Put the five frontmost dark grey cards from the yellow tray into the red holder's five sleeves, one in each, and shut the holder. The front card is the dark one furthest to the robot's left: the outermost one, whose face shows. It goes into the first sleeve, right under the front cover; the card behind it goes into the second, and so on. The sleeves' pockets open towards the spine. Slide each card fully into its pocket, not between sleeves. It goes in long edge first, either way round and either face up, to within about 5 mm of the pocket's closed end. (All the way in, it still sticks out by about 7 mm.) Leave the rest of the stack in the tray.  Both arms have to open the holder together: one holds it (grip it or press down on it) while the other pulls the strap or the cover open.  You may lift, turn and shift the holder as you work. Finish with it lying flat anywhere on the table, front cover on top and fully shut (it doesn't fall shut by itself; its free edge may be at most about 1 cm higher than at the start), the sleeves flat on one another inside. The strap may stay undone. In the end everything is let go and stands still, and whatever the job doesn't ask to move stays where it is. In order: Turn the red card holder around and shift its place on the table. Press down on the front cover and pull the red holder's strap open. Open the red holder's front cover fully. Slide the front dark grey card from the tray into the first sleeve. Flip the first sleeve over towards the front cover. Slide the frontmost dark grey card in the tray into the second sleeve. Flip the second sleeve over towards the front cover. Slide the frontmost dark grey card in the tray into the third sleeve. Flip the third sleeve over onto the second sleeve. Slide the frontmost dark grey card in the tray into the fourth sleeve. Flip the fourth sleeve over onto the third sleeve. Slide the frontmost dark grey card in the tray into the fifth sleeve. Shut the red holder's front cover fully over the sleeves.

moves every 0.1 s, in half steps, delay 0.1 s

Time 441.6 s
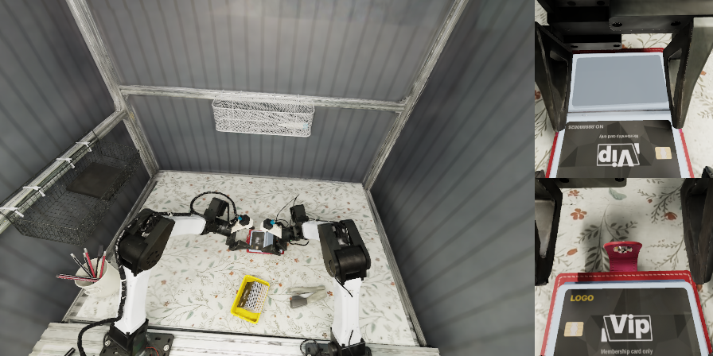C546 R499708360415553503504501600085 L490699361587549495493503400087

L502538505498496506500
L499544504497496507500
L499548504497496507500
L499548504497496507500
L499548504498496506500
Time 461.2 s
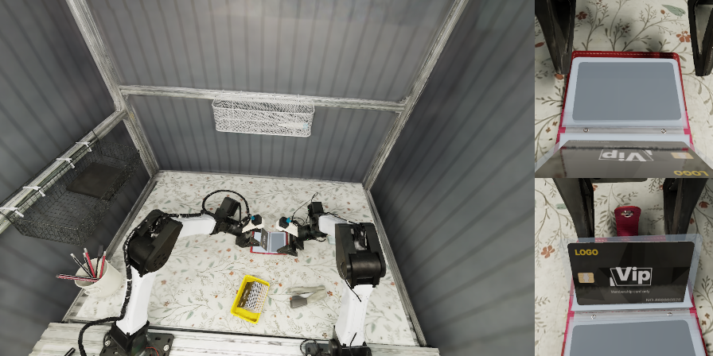C546 R516702357418557502504503600095 L499700361583556496495500400061

R526472504505500487500 L515480500
R521476502504500489500 L513482501
R515480500505502493500 L507488498
R513482501504502495500 L504490500
R510482502506502496500 L506490500
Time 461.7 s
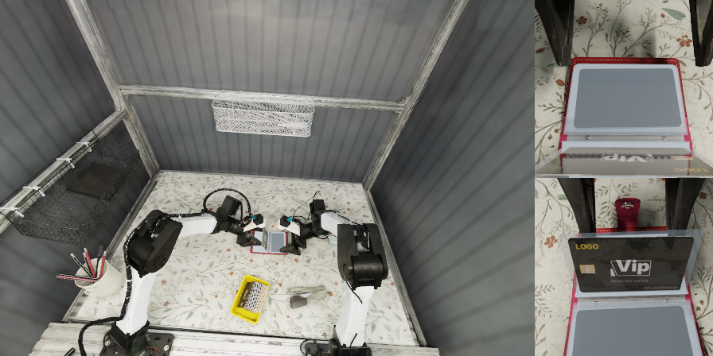C546 R518700357421561501504503600095 L500699361583556496495501400060

R510484502504502495500 L506490500
R510484502504502495500 L504494500
R507486503
R506492502
hold
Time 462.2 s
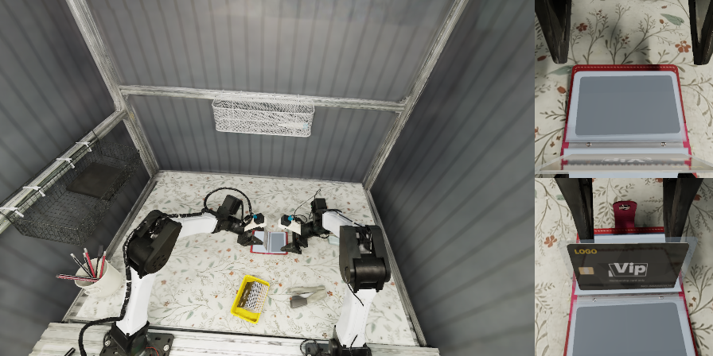C546 R519698358422562503505501600095 L501698361583556496494502400060

hold
hold
hold
R487490478499504491500
R473482453497508481500
R464476434495510474500
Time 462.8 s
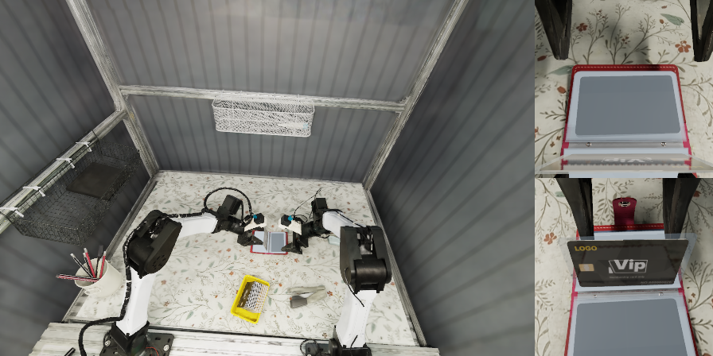C546 R520698357424565504506501600095 L501698361583556496494502400060

R454478426492512471500
R458490426488516470500
R468500429485520468500
R470504430484524464500 L509500499500500504500
R470504428485524462500 L520496497501500509500
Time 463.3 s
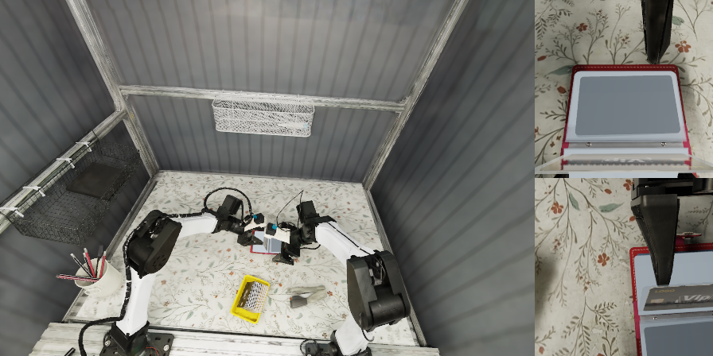C546 R511689342436577506509500600095 L501698361583556496494502400060

R476510430484524464500 L527496498500500511500
R479518427485524466500 L534496496501500513500
R480524425485524468500 L532502495498498516500
R487526441487522473500 L521510495496496516500
R484528442489522474500 L519522497494496515500
